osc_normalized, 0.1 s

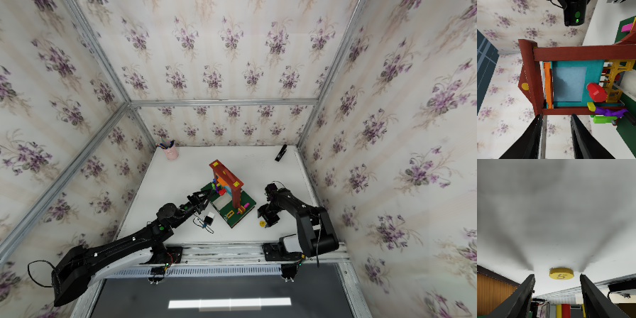R 150 -212 20, -18 33 -93, -85 -52 -2, 56. L 210 58 234, 66 -75 1, 3 1 -100, 36. Camera -128 -71 883, 65 -1 -76, -2 -100 0

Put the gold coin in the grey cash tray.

[0.000, 0.000, 0.000, 0.001, 0.003, 0.000, -0.33, 0.000, 0.000, 0.000, 0.000, 0.000, 0.000, 0.14]
